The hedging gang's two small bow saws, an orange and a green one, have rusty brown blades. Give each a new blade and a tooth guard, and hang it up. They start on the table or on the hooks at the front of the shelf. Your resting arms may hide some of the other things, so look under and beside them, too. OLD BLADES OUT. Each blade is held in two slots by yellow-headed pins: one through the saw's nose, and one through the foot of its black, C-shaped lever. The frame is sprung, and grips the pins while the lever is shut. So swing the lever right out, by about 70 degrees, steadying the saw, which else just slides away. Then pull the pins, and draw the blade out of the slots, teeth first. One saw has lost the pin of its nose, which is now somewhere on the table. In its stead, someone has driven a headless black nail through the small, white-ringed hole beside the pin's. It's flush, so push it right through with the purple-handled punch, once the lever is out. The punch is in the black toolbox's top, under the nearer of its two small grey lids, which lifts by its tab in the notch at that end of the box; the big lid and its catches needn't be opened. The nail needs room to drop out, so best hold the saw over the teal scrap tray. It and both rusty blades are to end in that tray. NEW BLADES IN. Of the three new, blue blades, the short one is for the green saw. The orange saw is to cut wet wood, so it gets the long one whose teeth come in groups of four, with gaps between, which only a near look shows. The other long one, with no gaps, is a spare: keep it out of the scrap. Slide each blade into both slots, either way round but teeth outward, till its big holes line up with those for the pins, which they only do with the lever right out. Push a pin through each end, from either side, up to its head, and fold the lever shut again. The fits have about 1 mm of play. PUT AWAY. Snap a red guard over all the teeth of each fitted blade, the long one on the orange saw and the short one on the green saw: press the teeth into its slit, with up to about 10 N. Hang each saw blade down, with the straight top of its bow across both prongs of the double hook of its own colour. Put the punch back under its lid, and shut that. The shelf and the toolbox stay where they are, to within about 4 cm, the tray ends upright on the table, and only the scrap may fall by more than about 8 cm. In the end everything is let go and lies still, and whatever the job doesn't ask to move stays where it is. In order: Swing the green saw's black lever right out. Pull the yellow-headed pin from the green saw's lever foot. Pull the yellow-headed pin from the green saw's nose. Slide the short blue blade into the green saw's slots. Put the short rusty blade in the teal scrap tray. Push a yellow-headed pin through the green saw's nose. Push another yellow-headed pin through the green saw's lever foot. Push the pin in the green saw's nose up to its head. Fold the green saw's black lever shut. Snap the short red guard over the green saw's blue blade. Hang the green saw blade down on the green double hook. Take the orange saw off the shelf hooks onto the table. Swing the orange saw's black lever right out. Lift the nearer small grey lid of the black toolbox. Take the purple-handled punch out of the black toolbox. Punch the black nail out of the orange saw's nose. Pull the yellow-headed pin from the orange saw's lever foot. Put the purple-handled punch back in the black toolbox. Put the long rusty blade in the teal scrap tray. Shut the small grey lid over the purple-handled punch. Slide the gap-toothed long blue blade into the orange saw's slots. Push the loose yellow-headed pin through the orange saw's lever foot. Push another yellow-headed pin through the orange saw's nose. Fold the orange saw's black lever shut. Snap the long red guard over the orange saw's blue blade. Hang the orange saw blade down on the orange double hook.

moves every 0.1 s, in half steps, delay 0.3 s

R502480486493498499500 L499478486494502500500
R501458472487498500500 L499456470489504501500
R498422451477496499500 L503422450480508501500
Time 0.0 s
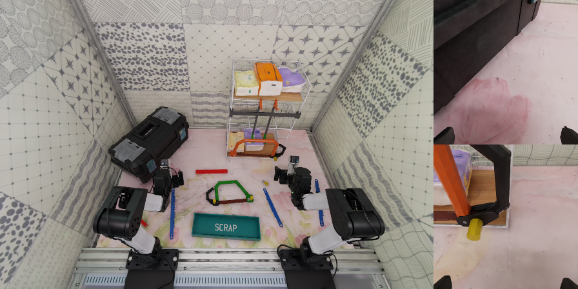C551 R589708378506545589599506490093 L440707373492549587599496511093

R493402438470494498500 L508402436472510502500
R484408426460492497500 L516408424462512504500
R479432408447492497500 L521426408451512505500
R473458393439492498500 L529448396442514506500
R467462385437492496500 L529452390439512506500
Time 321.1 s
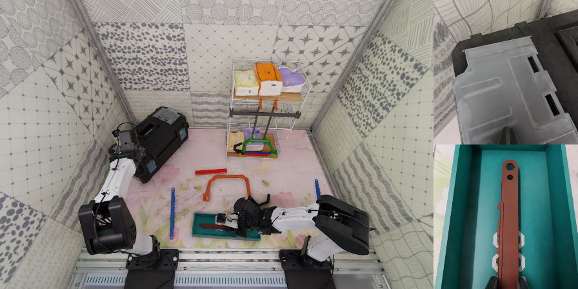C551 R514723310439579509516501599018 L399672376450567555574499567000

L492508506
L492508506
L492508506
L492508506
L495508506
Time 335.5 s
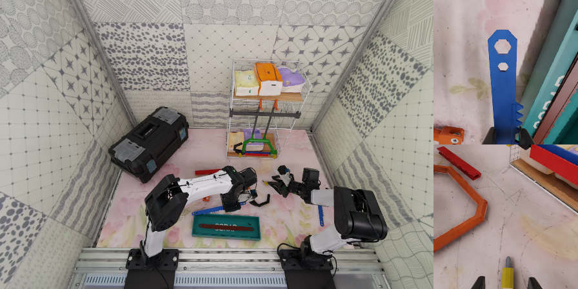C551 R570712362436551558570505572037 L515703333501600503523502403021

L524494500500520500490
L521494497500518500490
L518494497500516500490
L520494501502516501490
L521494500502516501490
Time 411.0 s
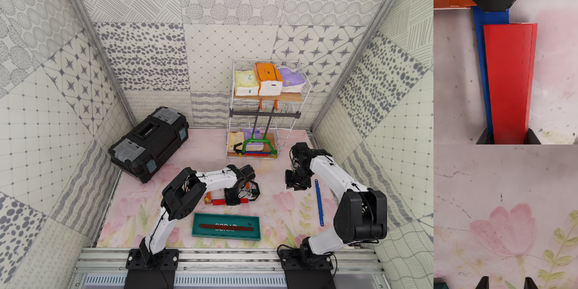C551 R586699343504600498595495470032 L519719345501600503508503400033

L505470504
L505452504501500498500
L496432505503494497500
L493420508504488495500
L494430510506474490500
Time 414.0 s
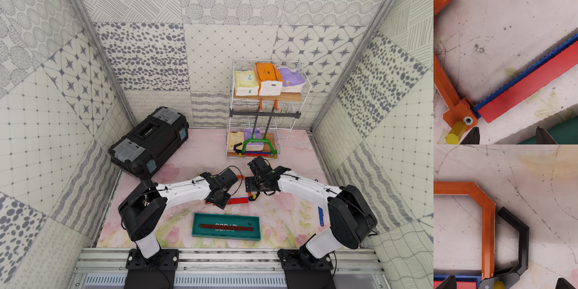C551 R549708351501594535600499498085 L501706340511596524587502450050

R499520507507502498500 L508482525515486492500
R500514506507502498500 L508482525514488493500
R500510506507502498500 L509484523512492495500
R503510505506502500500 L510482525512494495500
R505510504 L510482525512494495500
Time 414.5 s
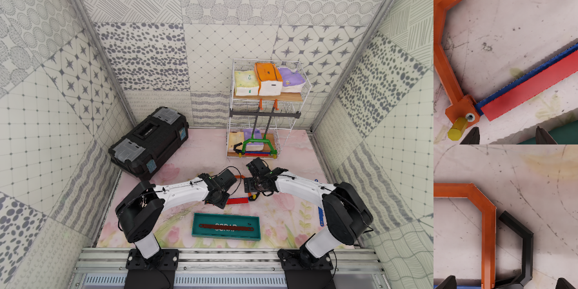C551 R548712352501593536600499498085 L500705340511596527590501457050

R503508503 L511484520511496496500
R502502504 L510486516508496497500
L508488512505498497500
L508490507
L507492504
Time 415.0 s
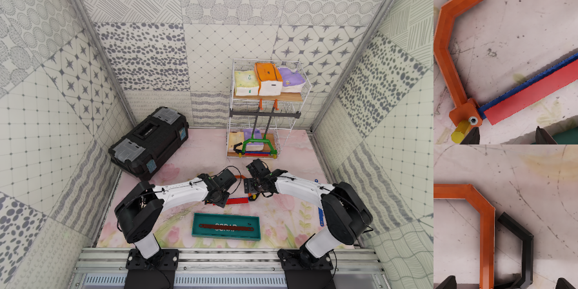C551 R548713353502593538600499498085 L500705341511595530591502459050

L506494502
L503498500
hold
hold
hold
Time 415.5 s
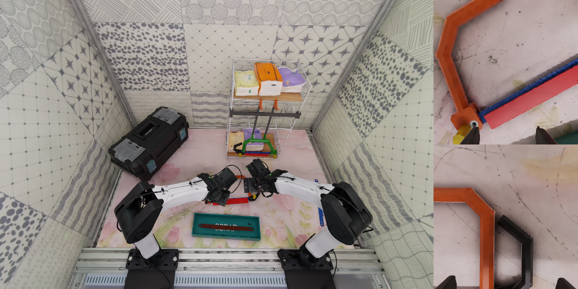C551 R548713353502592539600499497085 L501703343512594533592502461050

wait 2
R500514503
R500526506
R499536510
R498536514
R497524516
R496516517
R497514516
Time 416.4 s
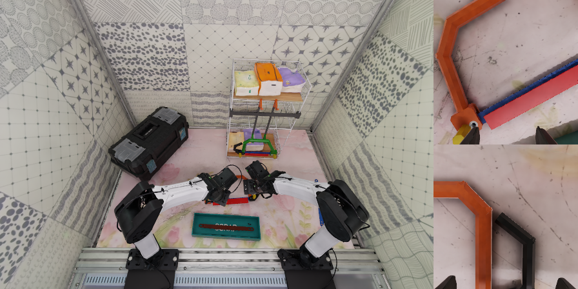C551 R548717353503593537600498497085 L502703343513594533592501460050

R497514516
R500516513
R500516513
R500516513
R501512511
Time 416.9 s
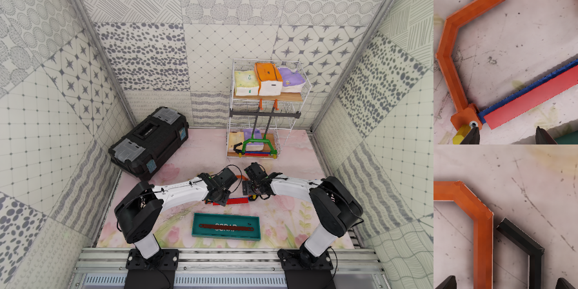C551 R548721354503593538600498497085 L502703343513594533592501460050

R501506511
R502502510
R503502508
R503502508
R505502507
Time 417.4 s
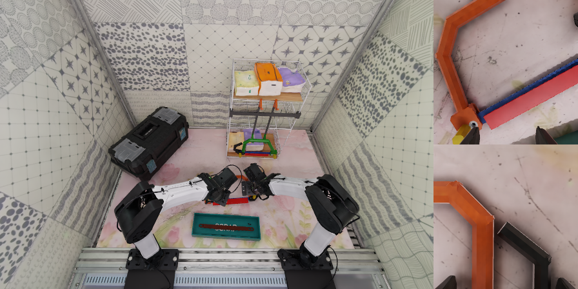C551 R547724355502592538600498497085 L502703343513594533592501460050

R502502504
hold
hold
hold
hold
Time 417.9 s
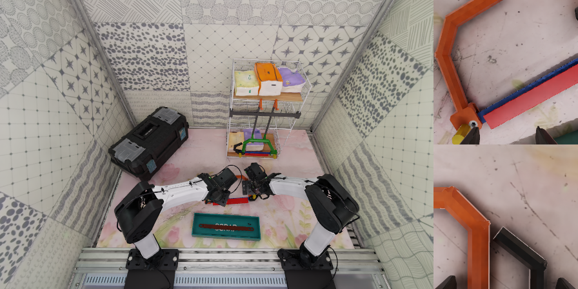C551 R548724356502592539600499497085 L501703342513594532592501460050

hold
hold
R502500501500500500460 L474492499500494500500
R502500501501500498460 L449486501500486500500
R502500501501500498460 L425478499500478500500
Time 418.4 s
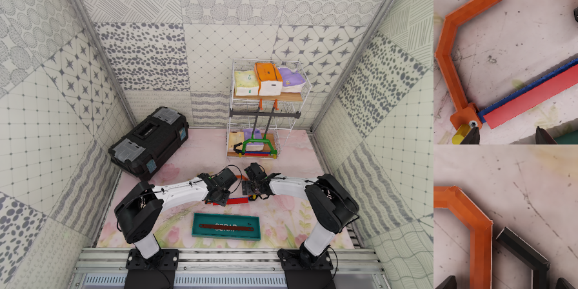C551 R547724356501592538600499498085 L501703342513594532592501460050

R500498500500500500460 L411474502499472502500
R500498500500500500460 L409478501497472503500
R500490500500500500460 L409482498498472506500
R500482500 L405484497498472506500
R500476500 L406484496498472506500
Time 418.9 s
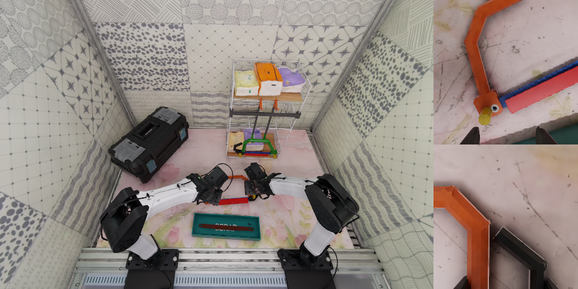C551 R548724356502592539600499498061 L492699341512593534595500468050

R500462500 L403482496498472506500
R500450500 L403482496498472506500
R500440503 L407484494495474506500
R498426506 L436494492495482506500
R494412510506500502490 L464502493493492508500
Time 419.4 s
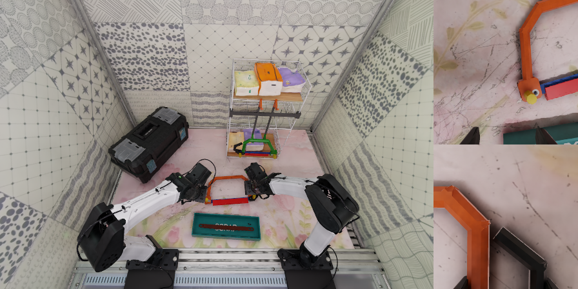C551 R548724356502592538600499498061 L477694341507593536598499483050

R497394521519502506490 L485510493493498508500
R501384530532502509490 L488510495495498506500
R511378533546504508490 L490508499496498505500
R520378535554504507490 L490508499496498505500
R528384535559504506490 L492508501496498505500
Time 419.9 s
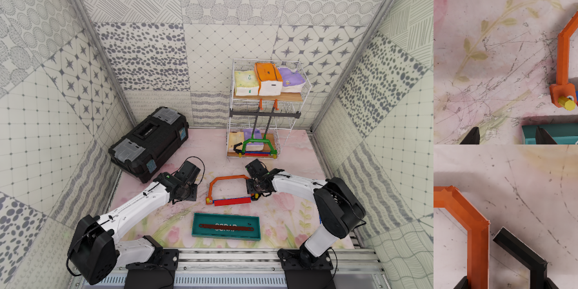C551 R550716354505593536600495499061 L467691340503593536600499494050

R530384539563504507490 L493506499
R527378545567504508490 L494504500
R525370551570506510490 L496500502
R525362553572506512490 L497498503
R524358552575506511490
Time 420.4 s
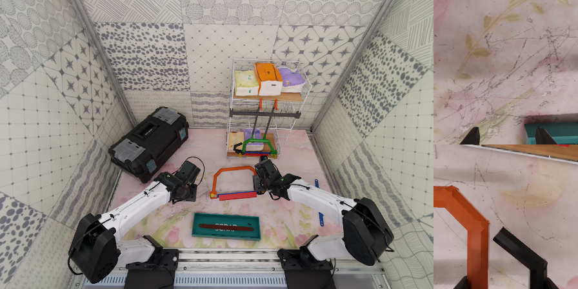C551 R555703356504583556600496499061 L466692339502594534600500494050

R526354549576508513490
R528350548578506514490
R528344548578506514490
R527338545579506515490
R514358536565504516490
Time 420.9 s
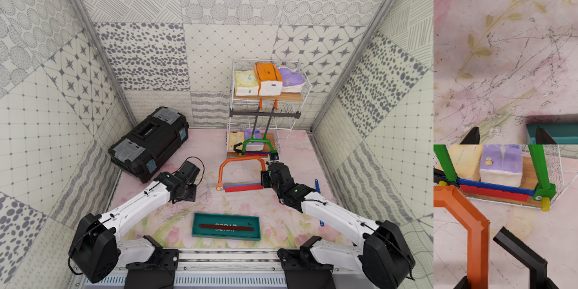C551 R562689362505560580600495497061 L465693339501594534600501495050

R516354530568504516490
R521348528572502517490
R530338526578504517490
R520352520568502519490
R515342516571498519490
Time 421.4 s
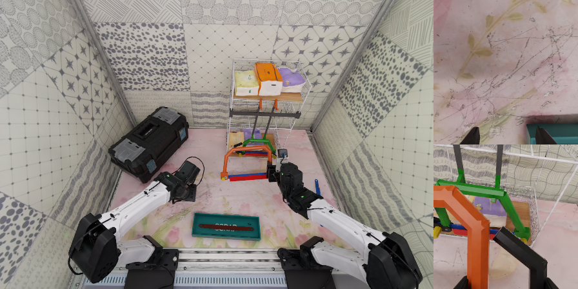C551 R567678368506538592600496496061 L465693339501594534600501495050

R518336513577496518490
R526330512581498517490
R518352507568498516490
R514350502571496516490
R518346497575494514490
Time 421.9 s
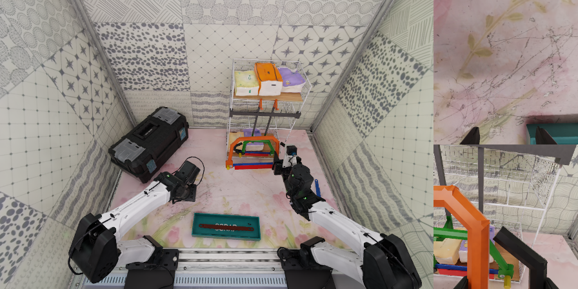C551 R574665374508511599600498492061 L465693339501594534600501494050

R516362493565494514490
R518362492566496512490
R513362488566494512490
R513366490566494512490
R512374495556494511490
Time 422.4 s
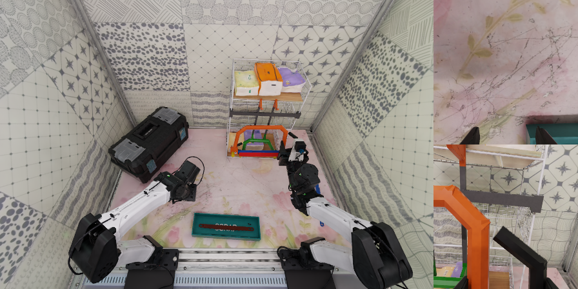C551 R578655380509490599600501491061 L465692340501594534600501495050

R507374495551494512490
R501378496545494512490
R501386496542494512490
R503400497538496511490
R504408495535496512490
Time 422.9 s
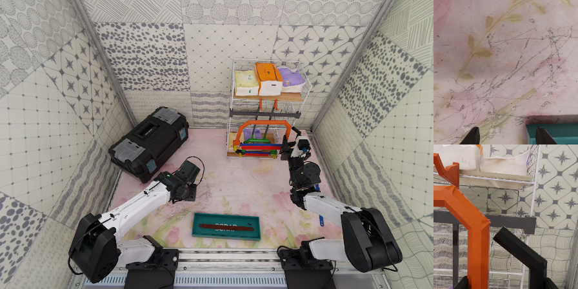C551 R580650384509476597600502492061 L465692340501594534600501495050

R504408495532496512490
R504406493532496512490
R505406488534496513490
R503412484532496512490
R502416483531496513490
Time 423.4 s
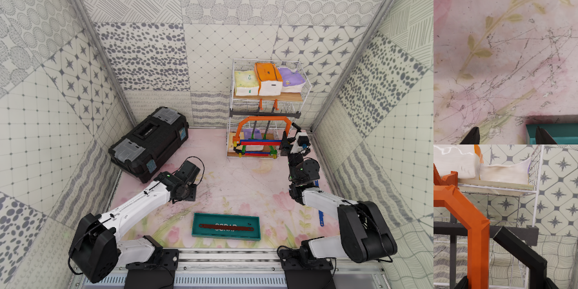C551 R580647388508472596600503492061 L465692340501594534600501495050

R503416481531496513490
R503414481531496513490
R503422481529496512490
R503440481523498510490
R503460484515498505490
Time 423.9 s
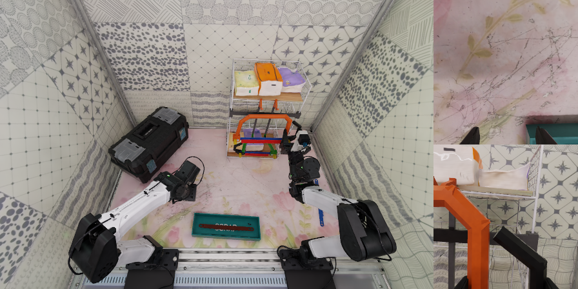C551 R580644389508470595600504493061 L465692340501594534600501495050

R503478490509500502490
R501488493
R501494496
hold
hold
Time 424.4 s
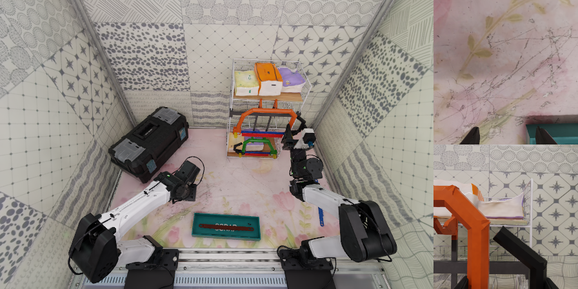C551 R580636388508460591599509495061 L465692340501594534600501495050

R500504503
R500506503
R500506503
R500506503
R500506503
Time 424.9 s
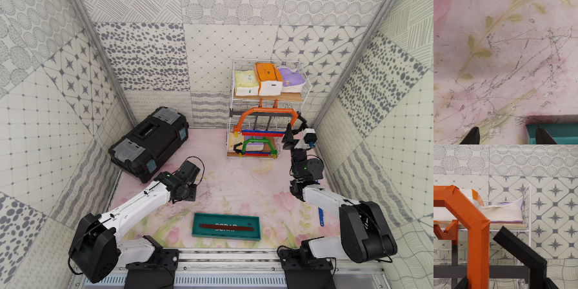C551 R580634387508459591599510495061 L465692340501594534600501495050

R500506503
R500506503
R500506503
R500506503
R500506503
R500506503
R500504503
R499504502
R499504502
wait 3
R499502510
R501502520498498499490
R505502534
R508502543500496500490
R505504549499494502490
R504504551499492502490
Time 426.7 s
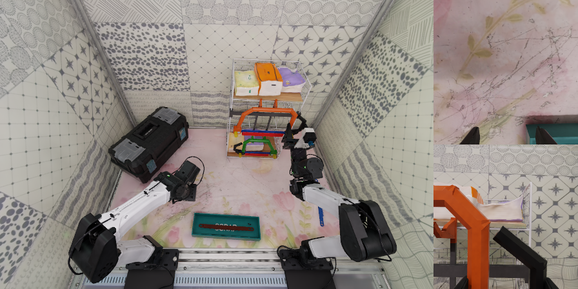C551 R580635388508459591599509495061 L465692340501594534600501495050

R503502545500492503490
R502504541500492503490
R501506527500494503490
R497514516500494503490
R499516507502496504490
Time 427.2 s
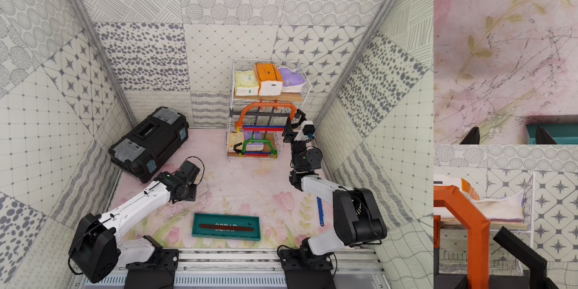C551 R583635397507460591600507496061 L465692340501594534600501495050

R499518504503496505490
R502518501505498504490
R501516498505498504490
R501516496
R502520494
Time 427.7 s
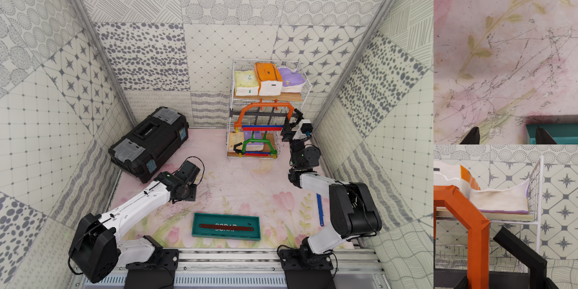C551 R582638401504461592600507498061 L465692340501594534600501495050

R502524494
R503526497
R503524497
R503520497
R502518494
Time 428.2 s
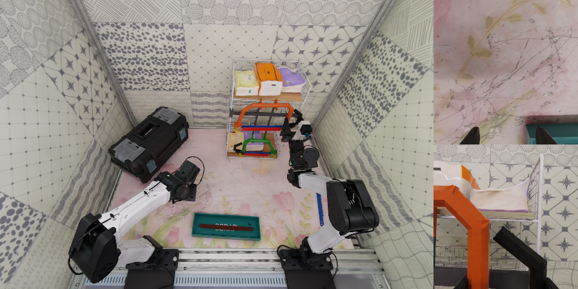C551 R582639401504459591600507499061 L465692340501594534600501495050

R501518496
R503520497
R503518497
R501516498
R500514500
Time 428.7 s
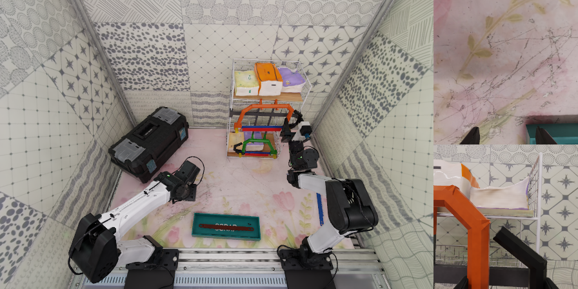C551 R582640401505458591600508499061 L465692340501594534600501495050

R496512502
R496510502
R496510502
R495510503
R495510503
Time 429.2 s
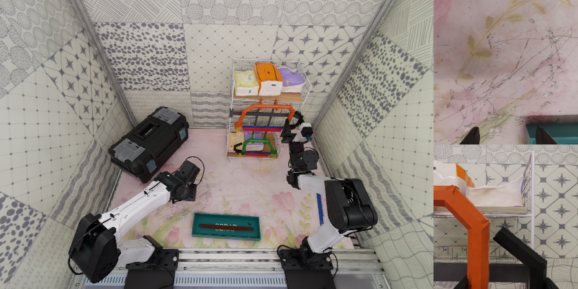C551 R583640400506458591599511498061 L465692340501594534600501495050

R495508503
R495508503
R495508503
R495508503
R495508503
R495508503
R495508503
R495508503
R495508503
R497508503
R497508503
R496508507
R497508513
R497508513
R497508513
R495506512497500497532
R497506510497500497532
R499504510497500497527
R512492505500506503500
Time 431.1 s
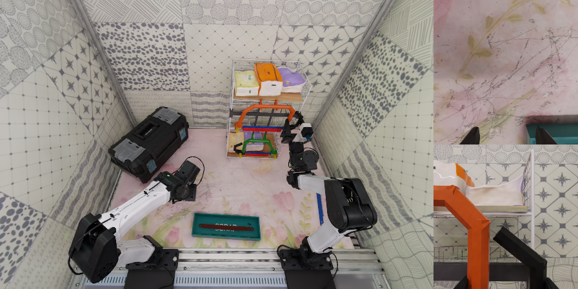C551 R583641401506458591599511498061 L465692340501594534600501495050

R516482500505508507500
R517480499505508507500
R514478499505506507500
R513480498506506505500
R508484497505504504500
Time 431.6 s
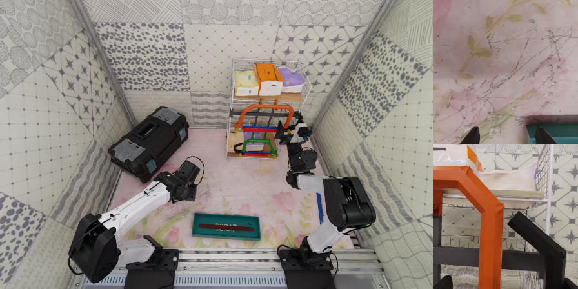C551 R581644402501462592600507502092 L465692340501594534600501495050

R505490497
R500492484
R496494470
R495498451
R495504435
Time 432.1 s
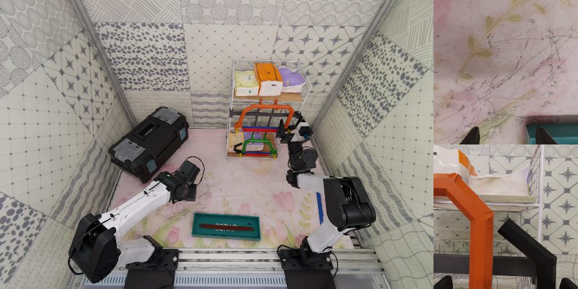C551 R582643402504461592600508499092 L465692340501594534600501495050

R496504449
R491504452
R487508457
R487514454
R489508464
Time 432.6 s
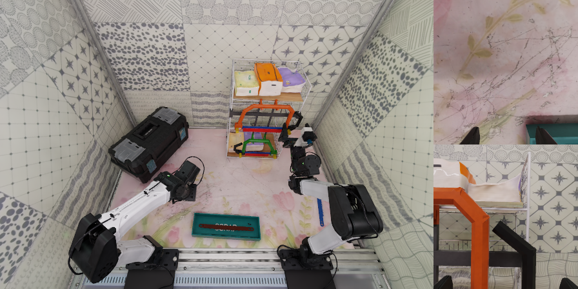C551 R584642396506460591600509497092 L465692340501594534600501495050

R491506468
R489508472
R488512471
R488508471
R489508470
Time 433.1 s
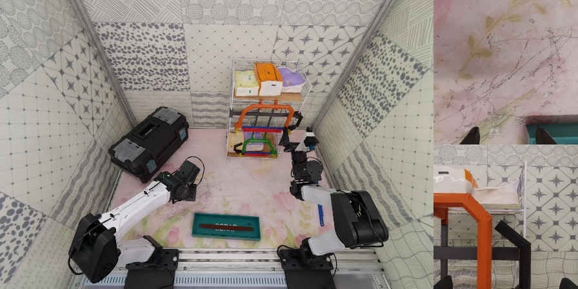C551 R584642389507459591599510497092 L465692340501594534600501495050

R489510470
R490510475
R489510482
R490510487
R489510488
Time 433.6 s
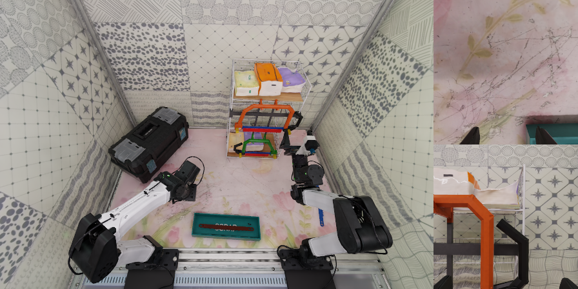C551 R583643386507459591599510497092 L465692340501594534600501495050

R489510488
R491506492
R495502496
R497500497
hold
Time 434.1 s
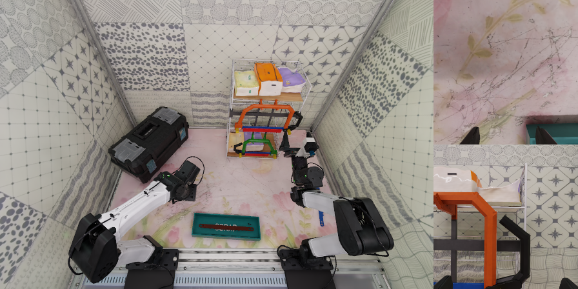C551 R582644384506460591600510498092 L465692340501594534600501495050

hold
hold
hold
hold
hold
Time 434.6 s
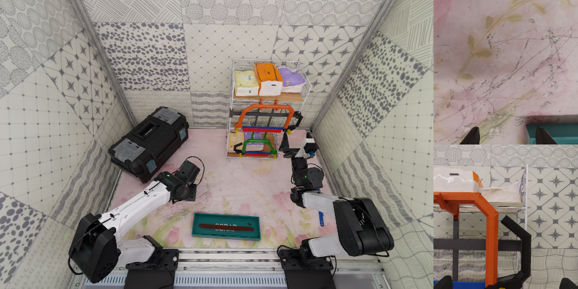C551 R582644384505459591600509498092 L465692340501594534600501495050

hold
hold
hold
hold
hold
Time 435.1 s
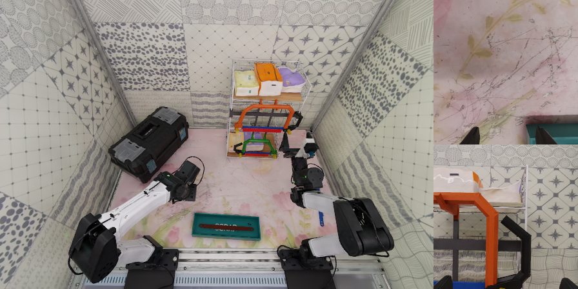C551 R582644384505459591600509498092 L465692340501594534600501495050

hold
hold
hold
hold
hold
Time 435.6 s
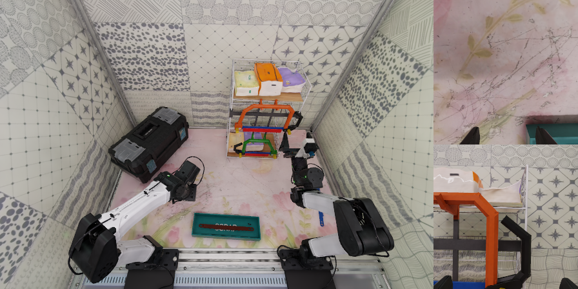C551 R582644384505459591600509498092 L465692340501594534600501495050

done
